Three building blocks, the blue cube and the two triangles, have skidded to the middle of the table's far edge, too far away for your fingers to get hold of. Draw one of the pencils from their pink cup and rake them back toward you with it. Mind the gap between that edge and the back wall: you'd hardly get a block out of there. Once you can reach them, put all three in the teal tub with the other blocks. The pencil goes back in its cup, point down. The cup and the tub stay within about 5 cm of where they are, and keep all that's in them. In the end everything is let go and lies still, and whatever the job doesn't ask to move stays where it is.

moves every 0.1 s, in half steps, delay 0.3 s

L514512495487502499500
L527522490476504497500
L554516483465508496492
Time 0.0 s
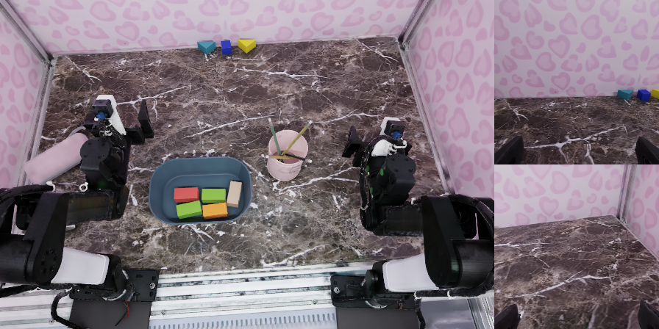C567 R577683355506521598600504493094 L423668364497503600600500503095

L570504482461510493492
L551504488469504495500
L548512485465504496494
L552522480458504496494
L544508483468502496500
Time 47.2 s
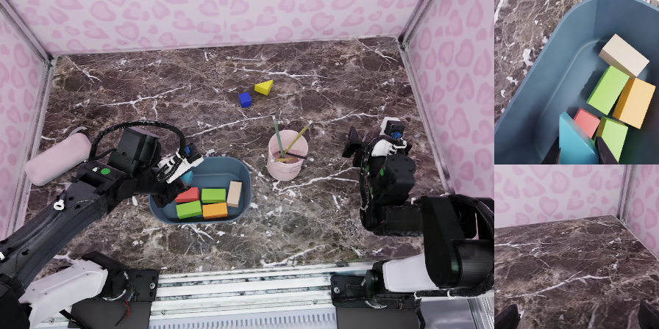C567 R577684355506521598600504493094 L461689320547584527553497415028

L493488487
L495486493
L498486497
L499488498
L499488498
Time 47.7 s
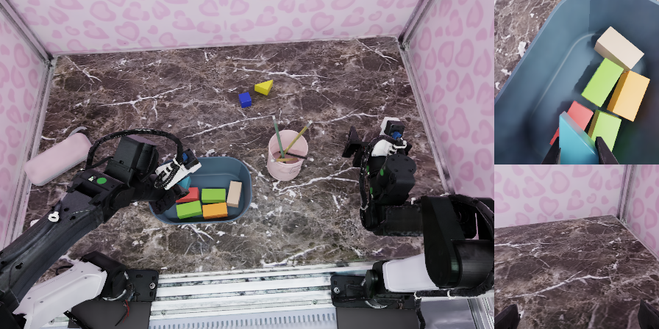C567 R577684355506521598600504493094 L460689317547584527554498416028

L499486498
L500488500
L500492500
hold
hold
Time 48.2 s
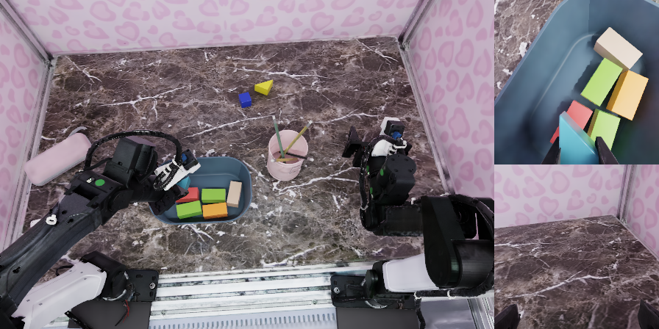C567 R577684355506521598600504493094 L459688317547584529554499416028

L500496503
L500496503
L500496503
L501496504
L502496503
L502496503
L502496503
L501496504
L502496503
L502496503
L502496503
L501498502
L501498502
hold
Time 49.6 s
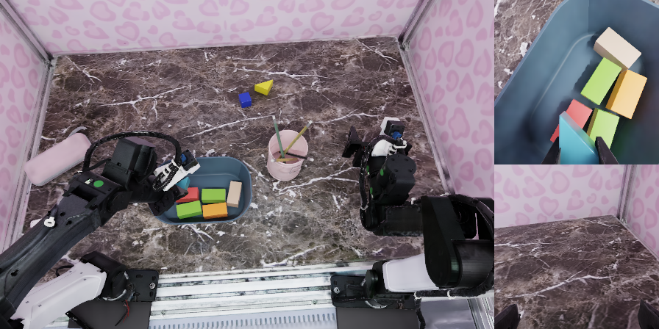C567 R577684355506521598600504493094 L459688317547584529554499416028

hold
L503514505502498499490
L507528510503498498490
L506546508
L503562500
L500566493497500502490
L500562493
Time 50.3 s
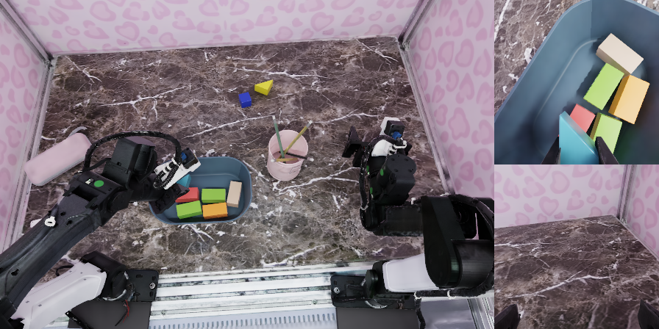C567 R577684355506521598600504493094 L460688318548582531554500416028

L499544496
L498528497
L499514498500498500516
L498514497498498501516
L495516493497498502512
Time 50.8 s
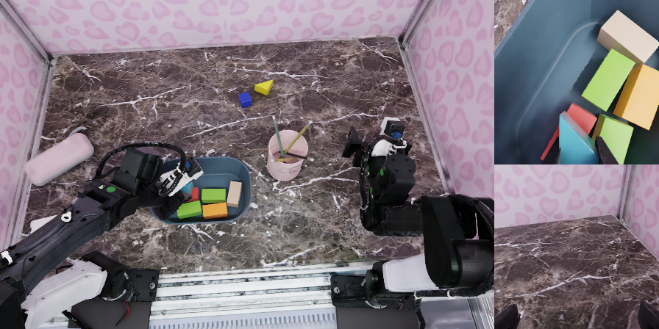C567 R577684355506521598600504493094 L460698317547583529554499416028

L494516492
L496516491
L497514492
L496486491495500503500
L493458487492500503500
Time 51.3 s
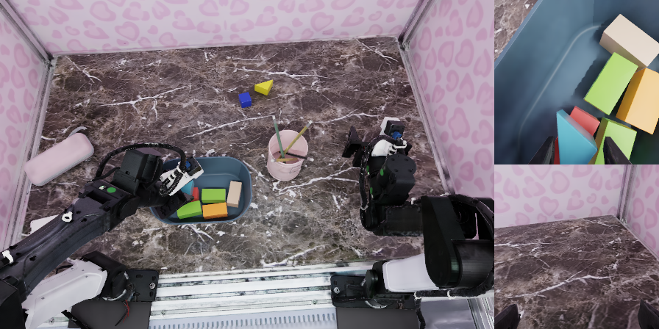C567 R577684355506521598600504493094 L460698317547583530554500416042

L508426519496504501500
L527402555502508499500
L536424575502510499500
L537458572497512500500
L534484564493514500500
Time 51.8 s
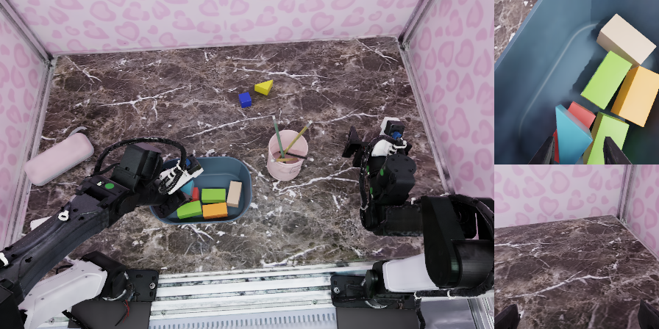C567 R577684355506521598600504493094 L462690320547584529554499416042

L523486545496512498500
L527480552500512497500
L530478560500512497500
L537478577499514496500
L527482555499512496500
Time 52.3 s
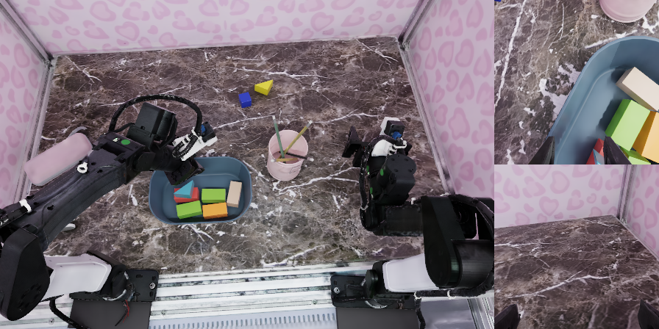C567 R577684355506521598600504493094 L468687334546585525550499413042

L525486549498512497506
L527488552498512497506
L537490572498512497500
L527492552498510497500
L523496550498510497500
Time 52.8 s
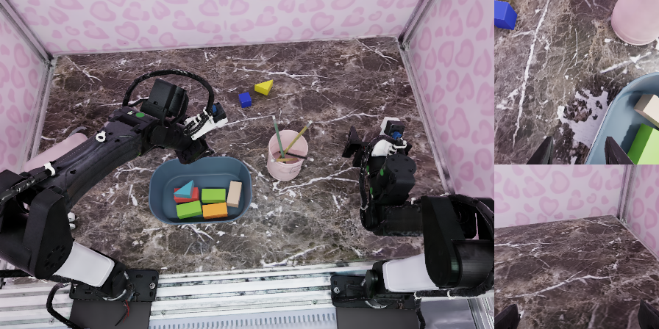C567 R577684355506521598600504493094 L474685347548585523545499411047

L526496553496512498500
L532500573498514497500
L523500553496510498500
L520506545495510496500
L523506550493512497500
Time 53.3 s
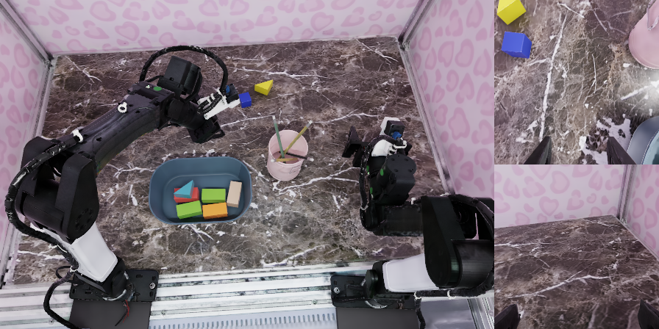C567 R577684355506521598600504493094 L481686362549584522541500409047

L533508570495514496500
L522508551496512498500
L517514542494510499500
L518512539493510497500
L523512553495510496500
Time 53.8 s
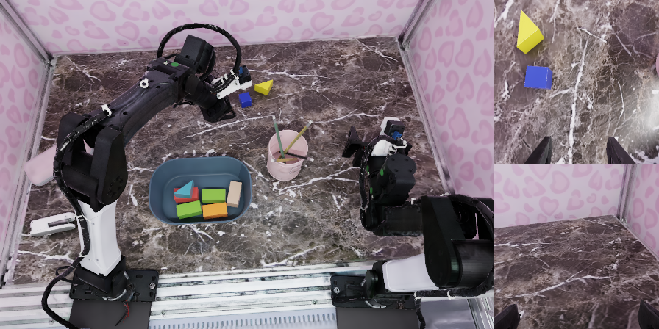C567 R577684355506521598600504493094 L487688374550584520537500407047

L519516543495510496500
L507516520492510499500
L504510512492508499500
L504506512493508497500
L506506515495508496500
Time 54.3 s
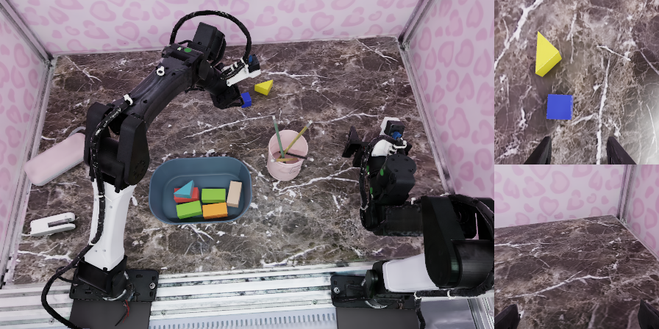C567 R577684355506521598600504493094 L492692386551584518533500406047

L503510510495506496500
L500510507493506497500
L500508507493506497500
L503506510496506498500
L501508509495506496500
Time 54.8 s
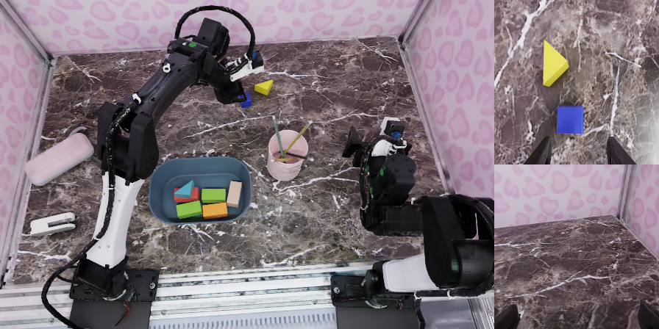C567 R577684355506521598600504493094 L494693389551584517531500405047

L498508501493504497500
L496506498493504497500
L494504492493504497500
L494502495495504496500
L494502495495504496500
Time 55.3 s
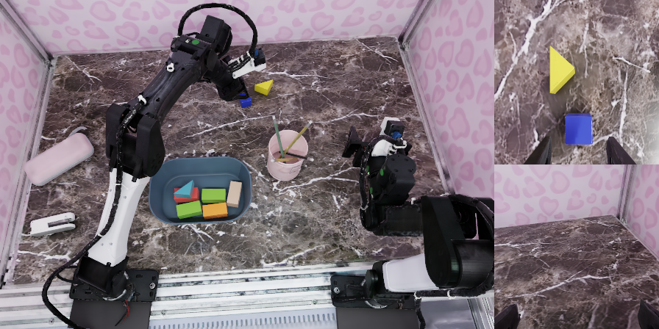C567 R577684355506521598600504493094 L495694392552584517530501405047

L494502495495504496500
L495502496
hold
L502502496
L502502496
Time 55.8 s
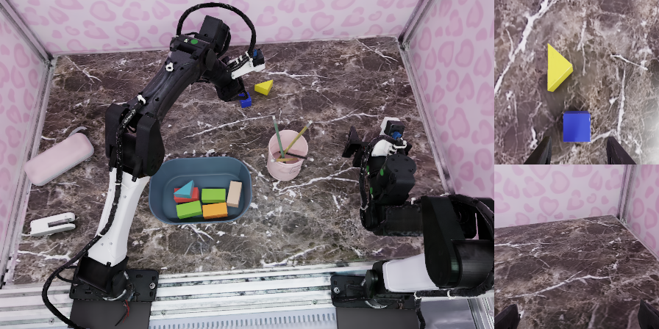C567 R577684355506521598600504493094 L494694392553584515530499404047

hold
hold
hold
L506516505503498500500
L510532510
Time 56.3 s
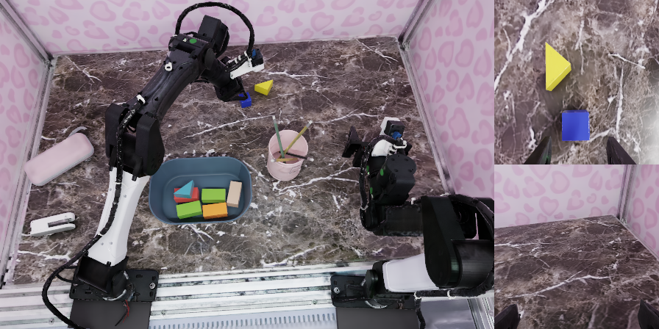C567 R577684355506521598600504493094 L494694392553583514529498404047

L514550512
L515562514503496500500
L511572509
L513572505500494503500
L513548508501496502486
L511524509503496500486
L507508507504496502492
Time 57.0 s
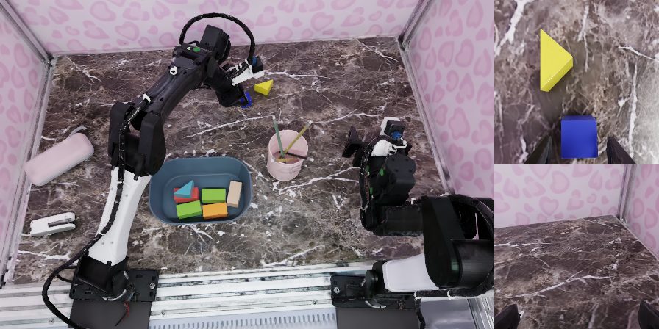C567 R577684355506521598600504493094 L495705392553584513529497404047

L506500508506496501500
L505500507
L503502505
L502500503502496503479
L502496503501498502479
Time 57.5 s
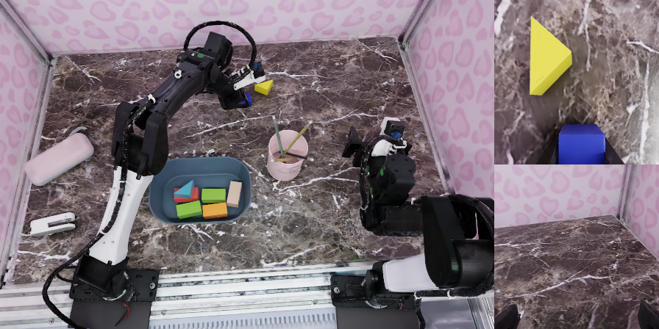C567 R577684355506521598600504493094 L496708393554583514530497405034

L500496503501498502484
L498494501501498502484
L498496501501500502484
L495468493
L493440487
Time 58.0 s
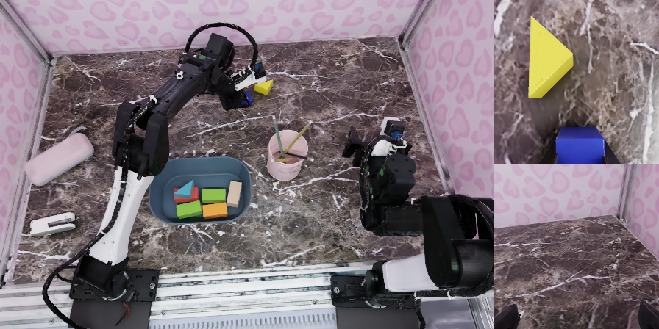C567 R577684355506521598600504493094 L497709393553584515531498405030

L486406463503500500490
L481374440507500500490
L478372425509500499490
L484386426510502497490
L486420432509502496490
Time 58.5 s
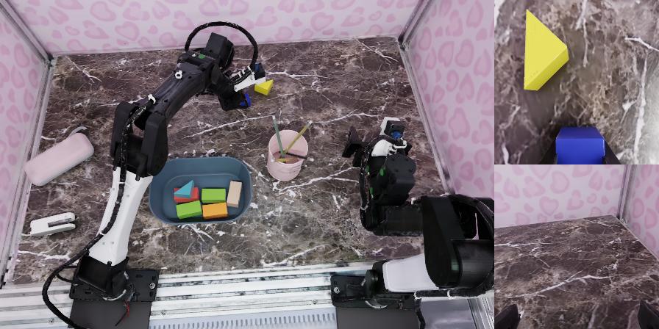C567 R577684355506521598600504493094 L495706390550585513532496405030

L481452428504500499490
L477464426501500502490
L477456426503500500490
L488452452506500498490
L487450450506500498490
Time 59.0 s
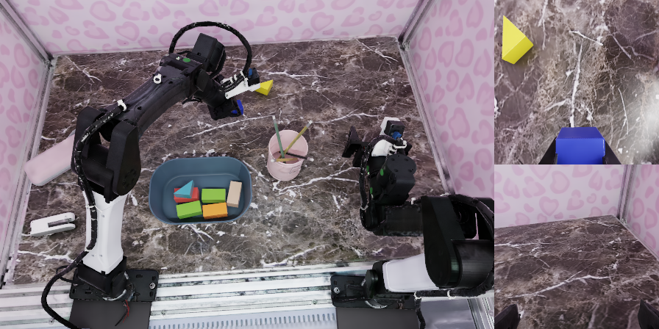C567 R577684355506521598600504493094 L489692371548587513531497405030

L485456444
L477462423500500500490
L485464444
L486466446
L481478435502500499490
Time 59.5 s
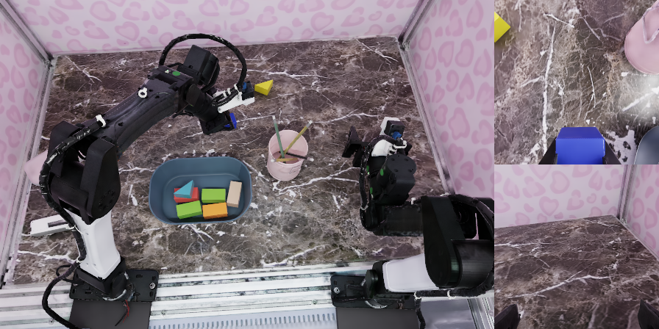C567 R577684355506521598600504493094 L485687358546588513531498405030

L474486415500500503490
L477484413
L478486417503500500490
L476496419
L484496450
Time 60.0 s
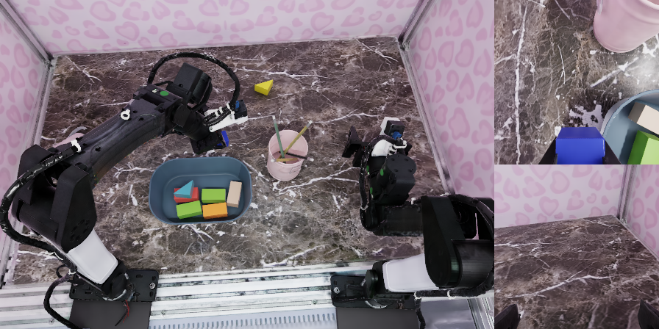C567 R577684355506521598600504493094 L481684343544589512530498405030

L484500450502498499490
L485500452
L483504441500500500490
L487500448
L493496466
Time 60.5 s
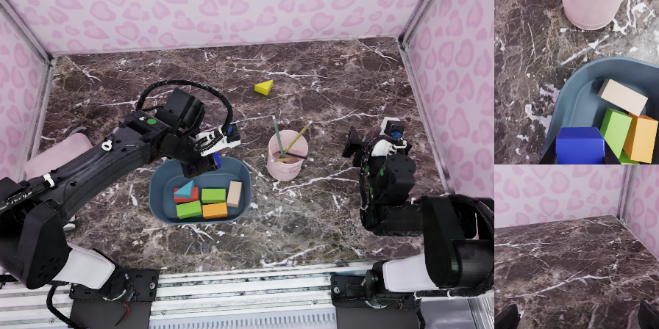C567 R577684355506521598600504493094 L476686330542590512531498405030

L492500471
L493498476502498499490
L494498477
L495496479
L496498481
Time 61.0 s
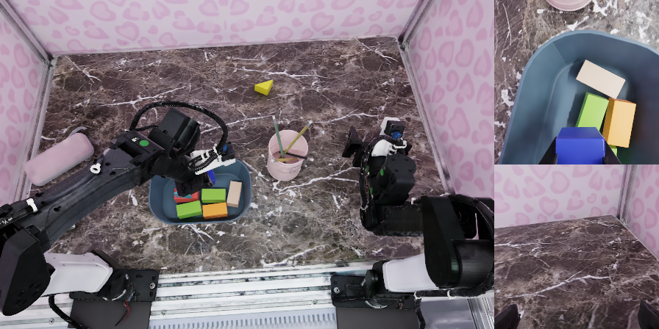C567 R577684355506521598600504493094 L474687322541590511530498405030

L496498483
L497498482502500499490
L497496485
L500494490
L498494494
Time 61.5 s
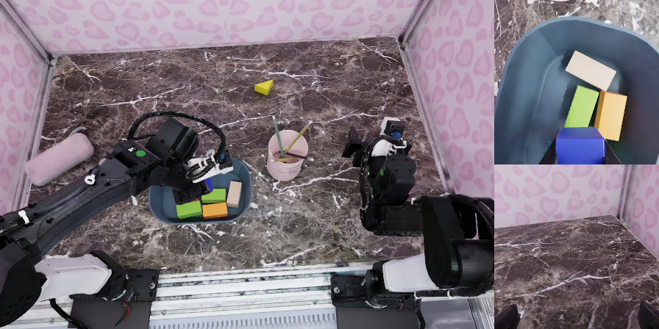C567 R577684355506521598600504493094 L473688317540591512531499405030

L499496496
L499496496
L499496496
L499496496
L500498497
hold
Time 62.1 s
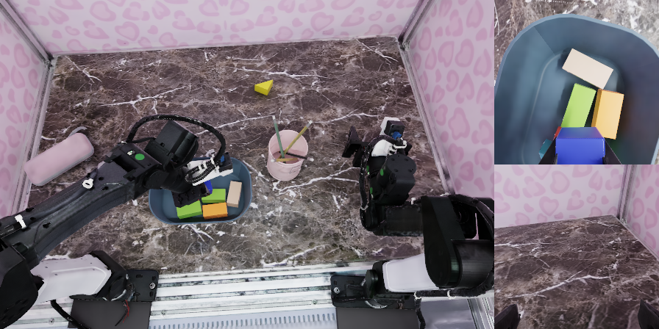C567 R577684355506521598600504493094 L473688317540591513531499405030

hold
hold
L506516501500500497490
L509530506502500496490
L511544505
L512546506
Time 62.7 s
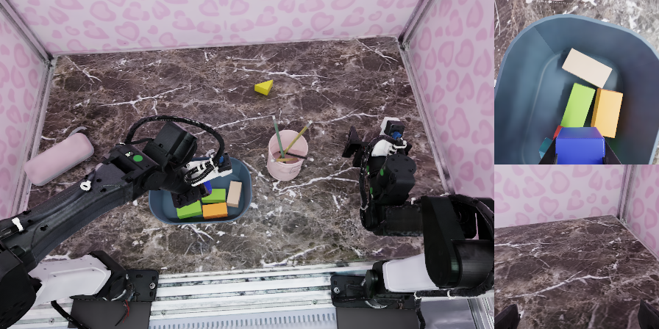C567 R577684355506521598600504493094 L472688316540591513531500405030

L511550505500502497490
L508550501499502498490
L508534504
L509516506
L510504507500502497514
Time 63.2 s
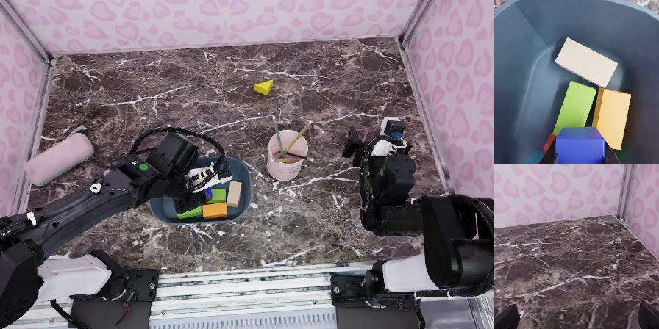C567 R577684355506521598600504493094 L472697315540591512531499405030

L509504506500502497514
L507504503499502498511
L507504503
L503504500
L503502500
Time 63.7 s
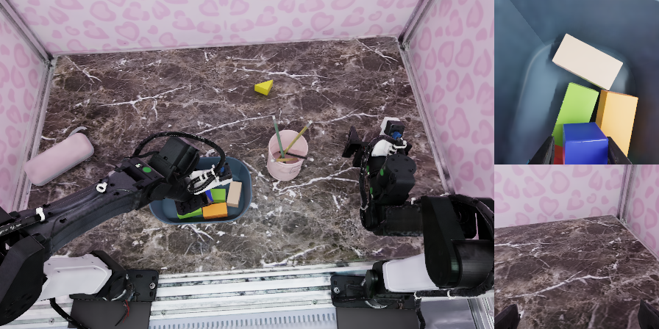C567 R577684355506521598600504493094 L473699316541590513531500405043

L499476496498500501500
L496452491495502503500
L510422520499502498500
L523400550503502490500
L530420570505500487500
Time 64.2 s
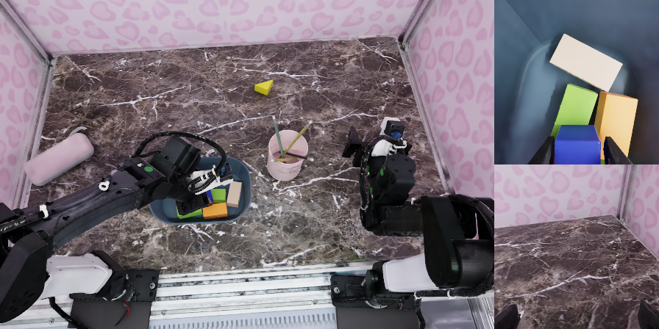C567 R577684355506521598600504493094 L473698315540591511531498405043

L527458572502500489500
L523490567497502492500
L518496549498502494500
L523484560505502489500
L528478571508502487500
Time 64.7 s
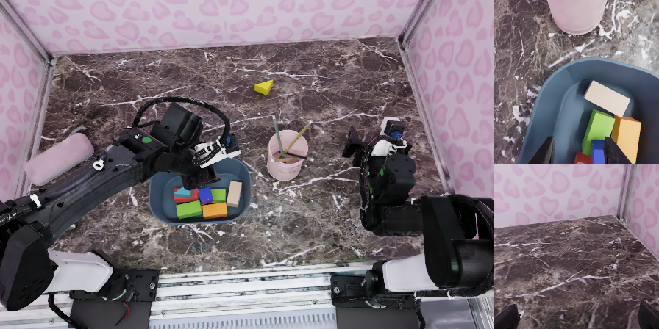C567 R577684355506521598600504493094 L479686328547587514531498405043

L536476588508500484500
L526482567506500488500
L526484565506502488505
L529486568508502487505
L536488588508502484500
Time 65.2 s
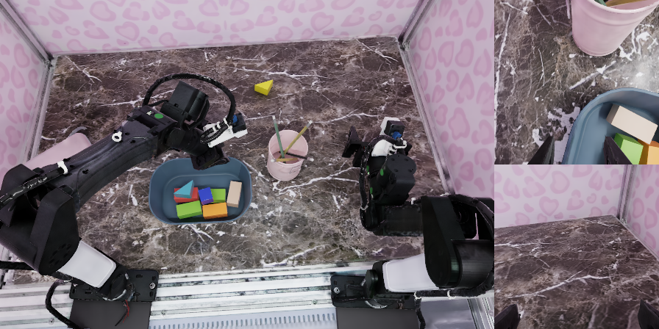C567 R577684355506521598600504493094 L485685341552584515531497405043

L523490567506500488500
L523492567506500488500
L527492569508500487500
L536494588508500484500
L523496567506500488500
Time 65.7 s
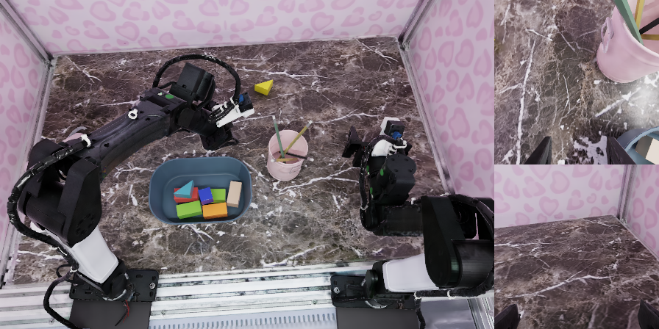C567 R577684355506521598600504493094 L490685353557580516531496405047

L523500567506500488500
L526500570506500488500
L533502587507500485500
L520502567506498488500
L519504565505498489500
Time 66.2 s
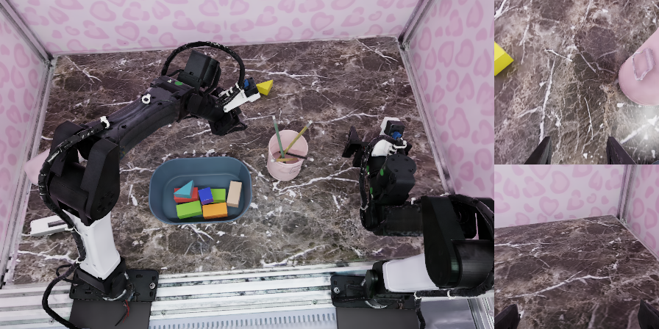C567 R577684355506521598600504493094 L496687366563576518531497405047

L523502570505498487500
L532502590507498485500
L519506565503498488500
L517510562502498489505
L519510558502498489505
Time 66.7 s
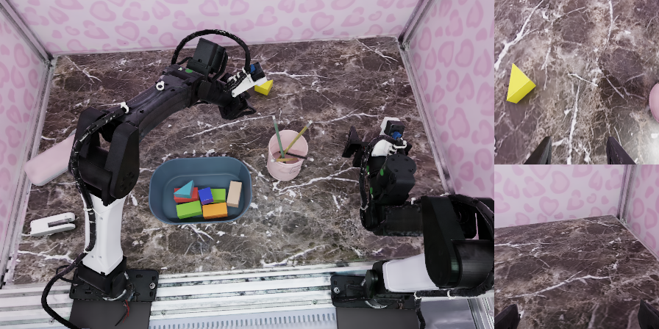C567 R577684355506521598600504493094 L502689380568570521531499405047

L523508567503498488500
L516514557502498489500
L507510541500498493500
L504506534500498493500
L505502531501498494500
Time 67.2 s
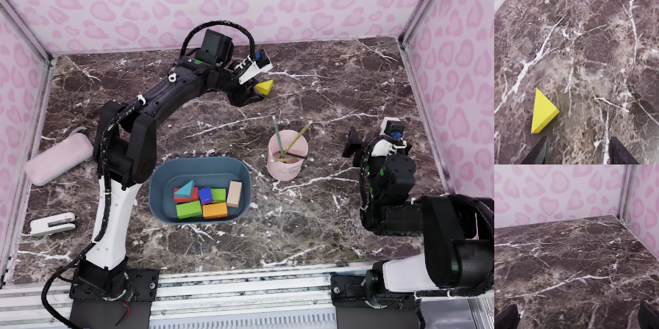C567 R577684355506521598600504493094 L506693392572566522531499405051

L504504529501498494500
L501510526
L499514523498496497500
L498512521
L498510521498496497500
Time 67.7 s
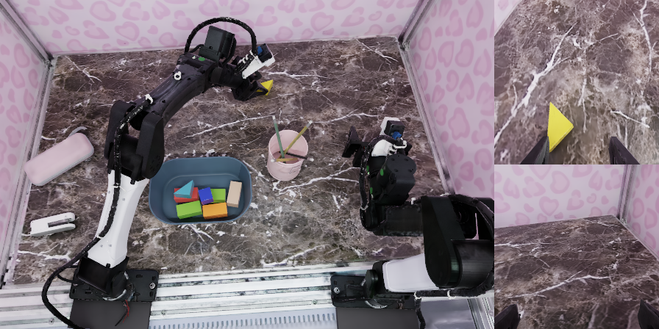C567 R577684355506521598600504493094 L509693397574563524530500405051

L499508523
L497506517
L494506512
L492506506
L492504506
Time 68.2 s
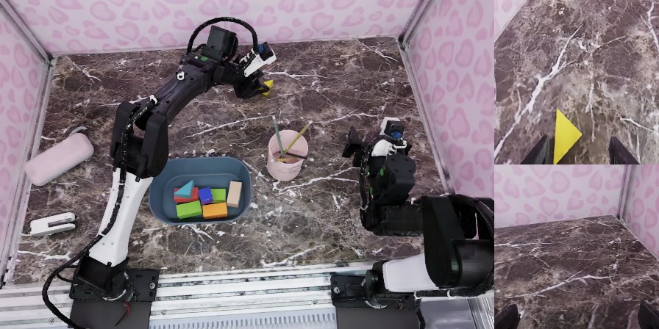C567 R577684355506521598600504493094 L510695400575561525531501405051

L492506506
L492506506
L491506504
L494504502
hold
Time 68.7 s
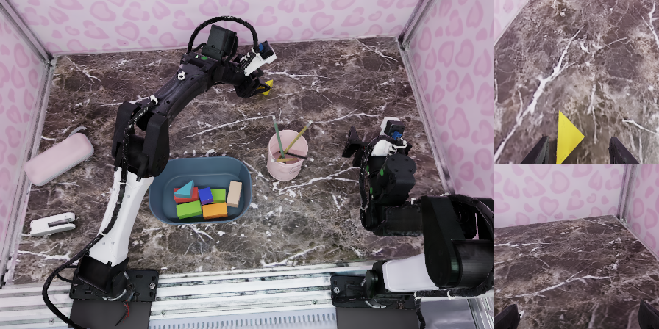C567 R577684355506521598600504493094 L510695401575562525532500405051

hold
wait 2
L508516504
L513532508502502499500
L519548509
L520554508
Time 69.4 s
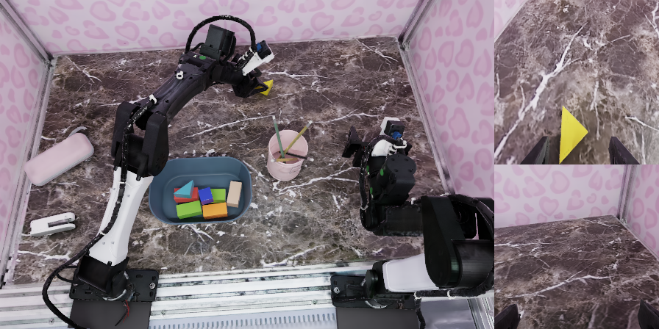C567 R577684355506521598600504493094 L509695401575562525533499405051

L523548511
L525536514506500498500
L524514513508500497482
L519498509508502497482
L513492505506500498490
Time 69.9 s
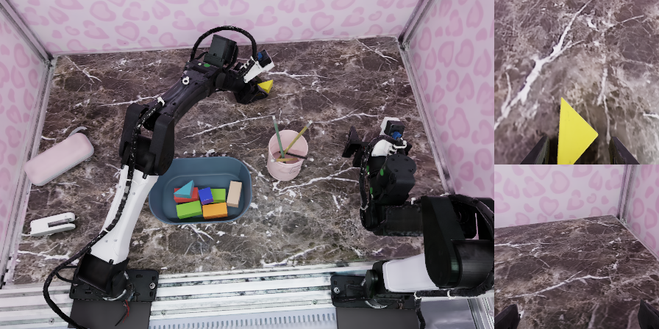C567 R577684355506521598600504493094 L510708403574563523533496406051

L512494503
L510498500
L510498500
L507498500504502499479
L504500499503500500480
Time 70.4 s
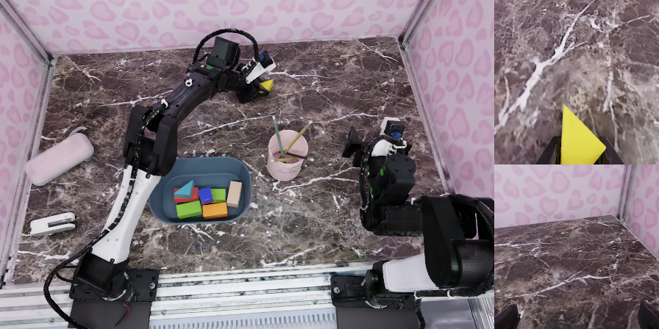C567 R577684355506521598600504493094 L511708404575562524533497406034

L500502500501500502485
L497504500501500502485
L496504501500500503485
L495476493501500502490
L495446489
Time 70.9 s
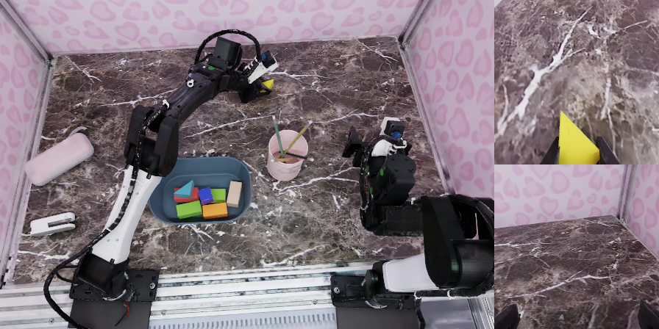C567 R577684355506521598600504493094 L513707404576561524532498405029

L487416465
L481382442502498503490
L477376426505500504490
L482376427512500503490
L484398433512500503490
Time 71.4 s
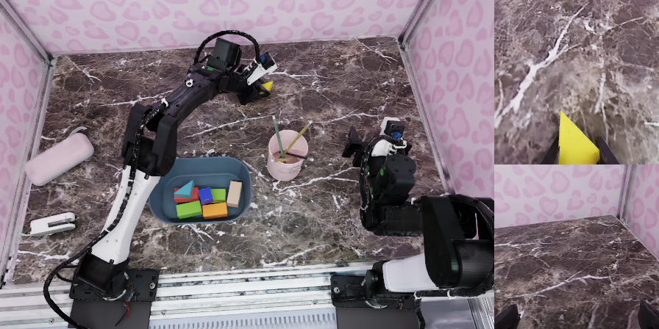C567 R577684355506521598600504493094 L510706398574564522532495406029

L481426432511500505490
L477442430506500505490
L476444429506500505490
L476436429508500504490
L477428430511500505490
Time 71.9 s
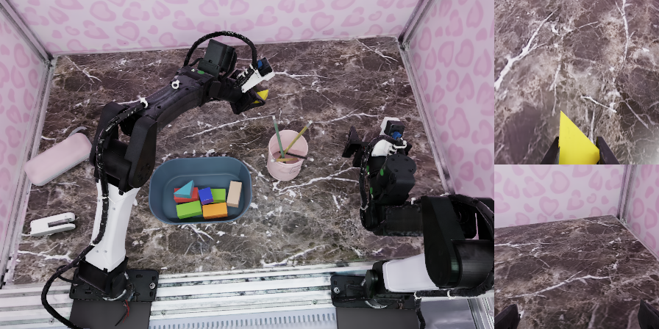C567 R577684355506521598600504493094 L506694381571568521532495405029

L479430429509500506490
L478434427508500504490
L474442423505500507490
L471450422503498508490
L472454419503498508490
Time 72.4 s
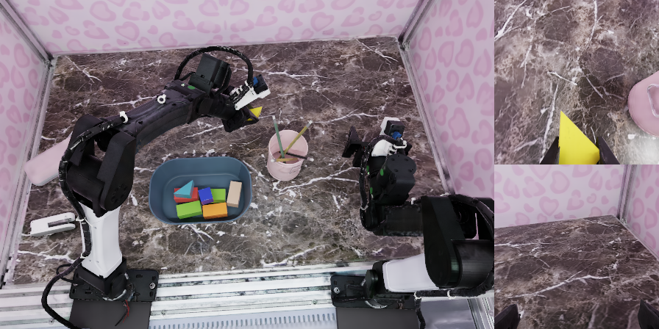C567 R577684355506521598600504493094 L502688365567571520531497405029

L470462416500498507490
L468468414499498508490
L468478414499498508490
L468486414499498508490
L468492414499496508490
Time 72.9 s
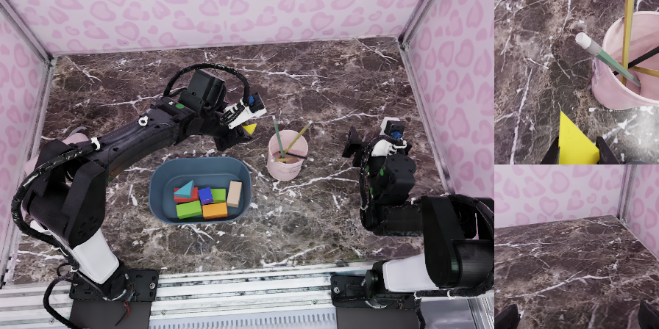C567 R577684355506521598600504493094 L497683349564574519530499405029

L469496419499496508490
L472498429499496506490
L474498440499496506490
L478498452499496506490
L483492466
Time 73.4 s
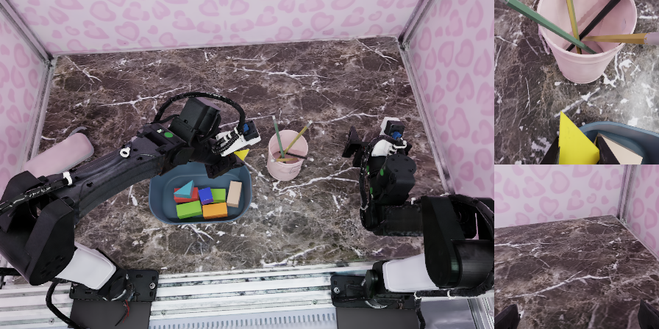C567 R577684355506521598600504493094 L493684331560578517529499404029

L485492472
L484492474
L484492474500496503490
L488490479
L489488481
